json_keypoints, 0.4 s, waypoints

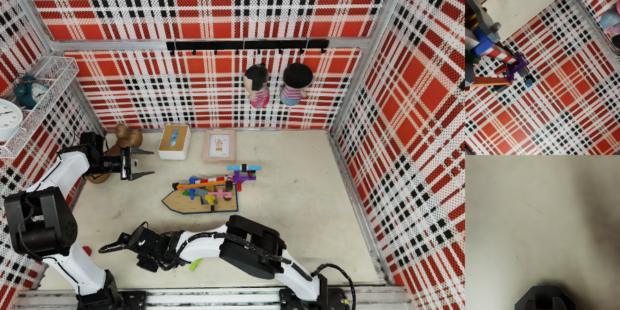R 142 238 31, 17 64 -75, 97 -25 0, 12. L 373 206 237, 23 -94 -24, 79 3 61, 58. Camera -133 -64 879, 64 0 -77, -1 -100 -1
{"right": {"points": [122.5, 160.7, 120.8, 126.9, 241.8, 31.0, 157.9, 233.9, 31.1]}, "left": {"points": [345.9, 319.7, 266.1, 404.1, 207.8, 260.9, 342.0, 205.2, 213.1]}}

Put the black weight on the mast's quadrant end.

{"right": {"points": [131.5, 146.8, 159.7, 143.1, 231.4, 74.8, 162.4, 226.2, 74.6]}, "left": {"points": [347.2, 325.2, 270.0, 402.7, 212.3, 280.8, 349.9, 208.1, 222.9]}}
